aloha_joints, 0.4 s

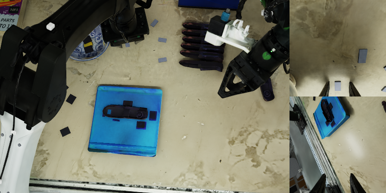R joints 15 104 83 -81 -38 -36, 254 -129 138, -34 56 -76, 59 -50 -63, 39. L joints -28 137 115 -66 0 -40, 416 82 13, 1 -2 -100, 21 -98 2, 28. Camera 3 2 860, 31 4 -95, 1 -100 -4
[-0.488, 2.397, 2.007, -1.145, 0.000, -0.701, 0.31, 0.269, 1.818, 1.444, -1.417, -0.666, -0.620, 0.43]

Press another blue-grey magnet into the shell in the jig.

[-0.487, 2.404, 2.031, -1.171, -0.006, -0.702, 0.00, 0.269, 1.820, 1.444, -1.417, -0.666, -0.620, 0.42]
